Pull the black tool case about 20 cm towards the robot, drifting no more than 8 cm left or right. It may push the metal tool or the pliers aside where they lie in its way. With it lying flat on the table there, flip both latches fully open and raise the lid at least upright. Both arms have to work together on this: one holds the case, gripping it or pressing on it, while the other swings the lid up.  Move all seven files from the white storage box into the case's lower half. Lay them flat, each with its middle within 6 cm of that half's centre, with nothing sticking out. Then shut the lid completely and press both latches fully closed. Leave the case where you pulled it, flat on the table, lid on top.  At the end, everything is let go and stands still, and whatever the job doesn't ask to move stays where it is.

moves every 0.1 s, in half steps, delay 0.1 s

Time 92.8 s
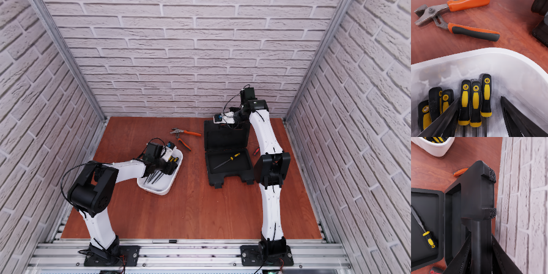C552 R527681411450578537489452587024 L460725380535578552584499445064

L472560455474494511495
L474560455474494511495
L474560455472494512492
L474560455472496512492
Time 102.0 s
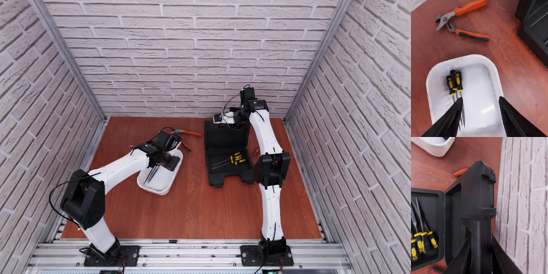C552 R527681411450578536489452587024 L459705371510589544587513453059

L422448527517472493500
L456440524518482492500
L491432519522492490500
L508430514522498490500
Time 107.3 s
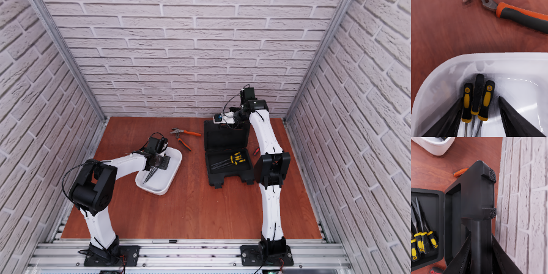C552 R527681411450578536489452587024 L446724383504586551595513471056

L507538460479508496493
L509538459479510496495
L509536459478510494500
L506536458480510498500
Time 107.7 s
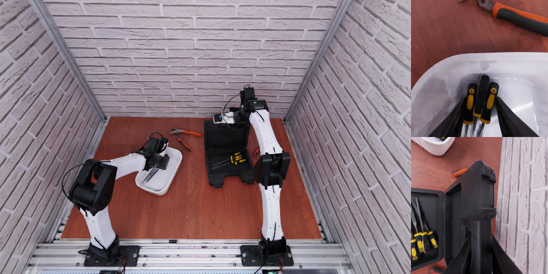C552 R527681411450578536489452587024 L447724383508586550595509470048

L504536459480508500500
L502534460482508503495
L502534460482506503495
L500534461483506505492
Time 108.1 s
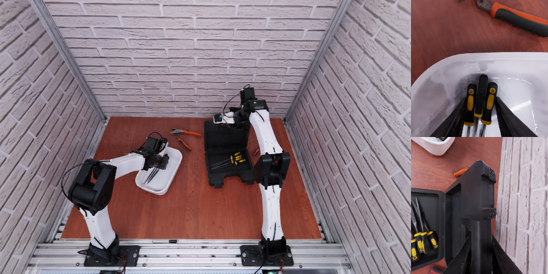C552 R527681411450578536489452587024 L448725383511586549595506469045

L499534461483506505492
L499534461483506505495
L499534461483504505506
L499534461483504505500
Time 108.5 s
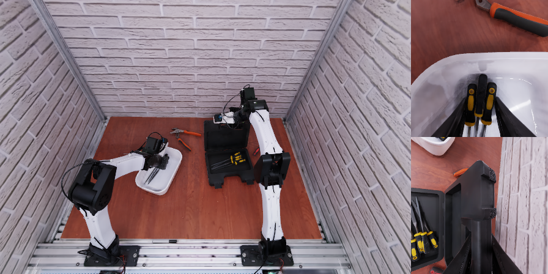C552 R527681411450578536489452587024 L448725383511586549595506468044

L499534461483504505500
L499534461483504505500
L499534461483504505500
L499534461483504505500
L499534461483504505500
L499534461483504505500
L499534461483504505500
L501522471486504504500
L503510481492502501500
L508490488496502502500
L511472495500502500500
L515438494
L518406490497504499500
L519360488
L519314494508504494500
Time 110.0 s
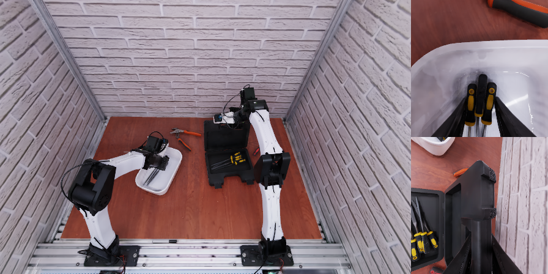C552 R527681411450578536489452587024 L448723378509591540594506466043

L527302501518504490500
L533314501519504489500
L562368486518514490500
L588410477516524491500
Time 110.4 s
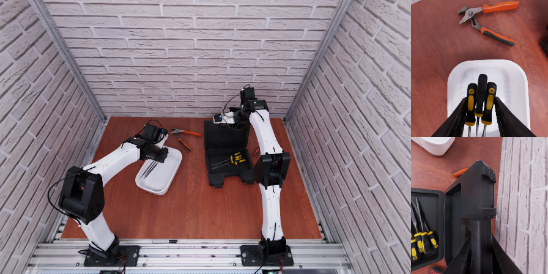C552 R527681411450578536489452587024 L451703378512589543593505464043

L630434468519538489500
L659436470524546485500
L677436480530552483500
L686440491532554479500
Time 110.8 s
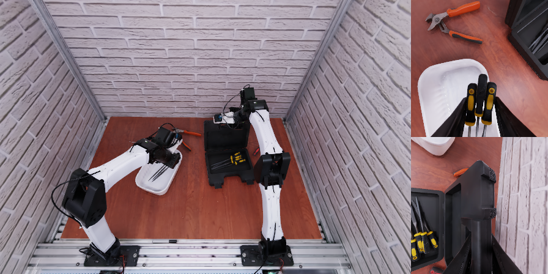C552 R527681411450578536489452587024 L469701369521590538584504446043

L692448511532554478500
L696452520531554476500
L699454532533554475500
L699454538532556473500
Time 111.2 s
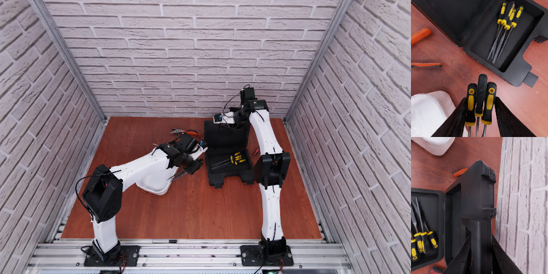C552 R527681411450578536489452587024 L496705365535588533565503424043

L700454540532556473500
L700454540531558471500
L684452533527554473500
L667454524525552476500
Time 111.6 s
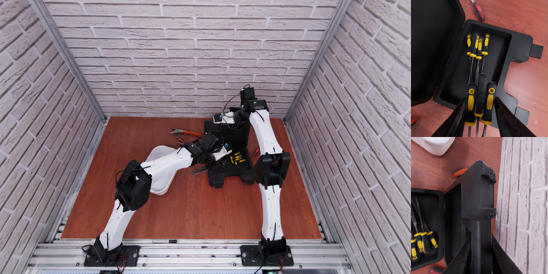C552 R527681411450578536489452587024 L524709370549583528543505410043

L629470512520542480500
L600490505514534483500
L564508496508524488500
L548514499506516489500
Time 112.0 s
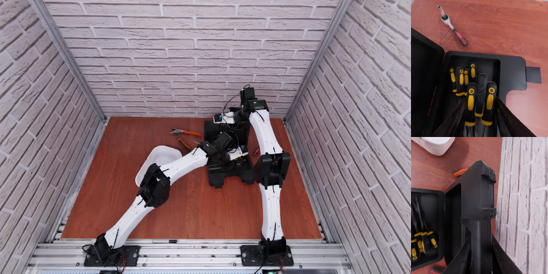C552 R527681411450578536489452587024 L542715373558579521525508403043

L536502498506512489500
L535490500508508488500
L531494502507506491500
L529502503508504492500
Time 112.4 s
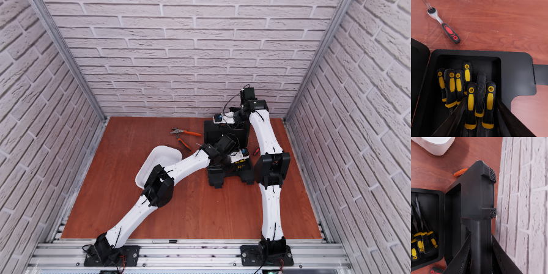C552 R527681411450578536489452587024 L544720373558579518521507402043

L527502501507504495500
L522502499505502496500
L519500498506502498500
L515502495
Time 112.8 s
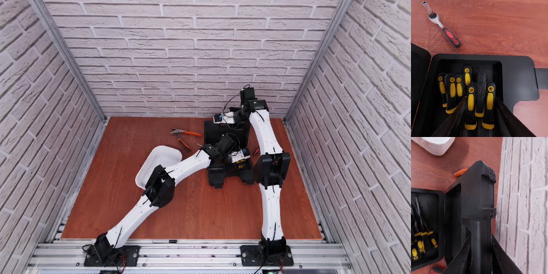C552 R527681411450578536489452587024 L545720374560578518520508402043

L515502495
L515500495
L514500496
L512500497
L504500500
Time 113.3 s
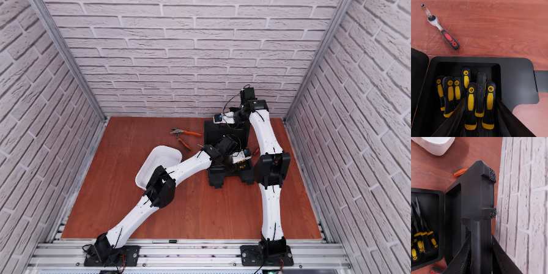C552 R527681411450578536489452587024 L547720373561577519519509402043

hold
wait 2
L504500498
L506504499
L506502499500500500514
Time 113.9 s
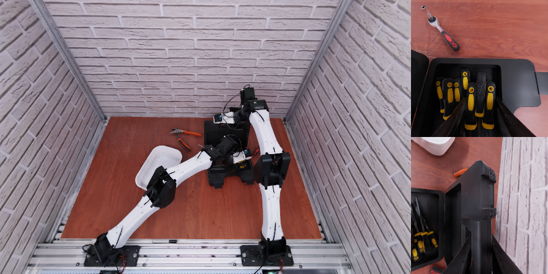C552 R527681411450578536489452587024 L548720374561577520519510402043

L504502498498500501509
L501502493
L503504486
L501500487
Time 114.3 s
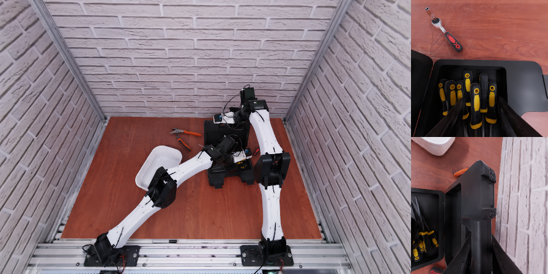C552 R527681411450578536489452587024 L548721375561576522520512403052

L501500487
L501500487
L501486487495502498500
L499470487
L498440490498502494500
L493412490497502493500
L473392488500502491500
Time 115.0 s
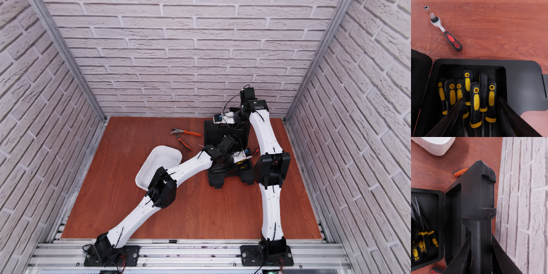C552 R527681411450578536489453587024 L547720375560577521520510403052

L456376489504498489500
L425370489505490491500
L411364495505482491500
L388370503502468495495
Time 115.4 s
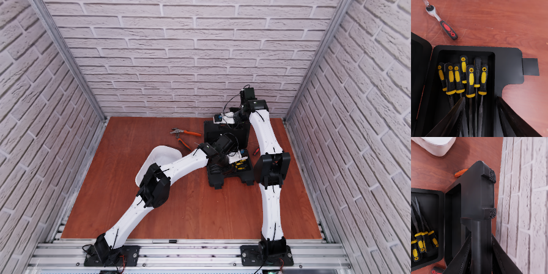C552 R527682410450579536489453588024 L538716368555582515520505402052

L368374513501456497495
L345380524500446504492
L333386522499442507492
L344398517500446509492
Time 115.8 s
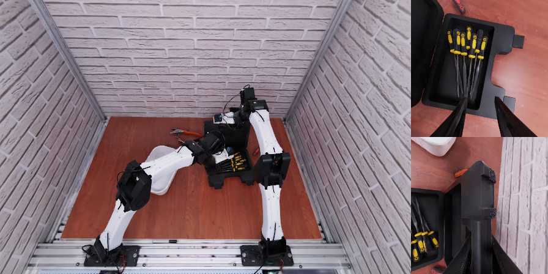C552 R527682410450579536489453588024 L518707363545588516536499407043

L352412510498450510492
L387426512501460506492
L414438513504468505492
L448446516509478500492
